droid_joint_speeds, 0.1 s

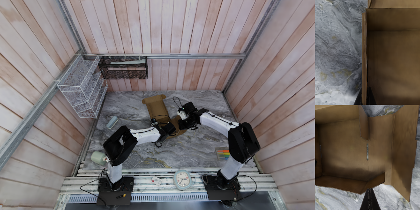R joints 26 100 69 -39 -13 13, 329 -96 81, 18 36 -92, 30 -91 -30, 0. L joints -51 107 65 -36 -31 -66, 296 75 36, 51 18 -84, 32 -95 -2, 6. Camera -121 61 878, 64 0 -77, -1 -100 -1

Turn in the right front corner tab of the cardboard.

[-0.02, -0.35, -0.42, 0.16, -0.01, -0.03, 1.00, 0.00, 0.00, 0.00, 0.00, 0.00, 0.00, 0.96]
